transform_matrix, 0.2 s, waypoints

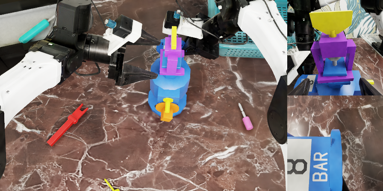R 469 -97 97, 4 56 -83, 99 -10 -2, 9. L 384 -14 207, -10 -98 -17, -99 10 -1, 79. Camera 7 -2 857, 41 1 -91, 0 -100 -1
right matrix: 0.098 0.995 0.036 0.469 0.826 -0.101 0.555 -0.097 0.556 -0.025 -0.831 0.097; gripper: 0.009
left matrix: -0.028 -0.995 -0.100 0.384 -0.169 0.103 -0.980 -0.014 0.985 -0.010 -0.171 0.207; gripper: 0.079

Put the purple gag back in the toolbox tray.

right matrix: 0.099 0.994 0.036 0.469 0.827 -0.102 0.553 -0.097 0.554 -0.025 -0.832 0.097; gripper: 0.000
left matrix: -0.017 -0.997 -0.073 0.385 -0.173 0.075 -0.982 -0.036 0.985 -0.004 -0.174 0.202; gripper: 0.080
